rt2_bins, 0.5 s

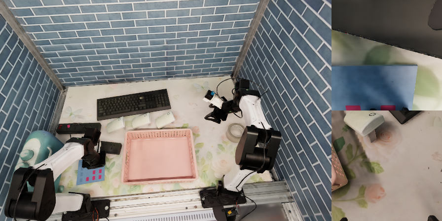R 361 -297 161, 33 58 -75, 87 -50 0, 73. L 193 267 15, 0 0 -100, 8 -100 0, 23. Camera -119 -46 904, 57 -4 -82, -9 -100 -1

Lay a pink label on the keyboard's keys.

0 128 128 128 128 128 128 52 128 128 132 127 128 128 236
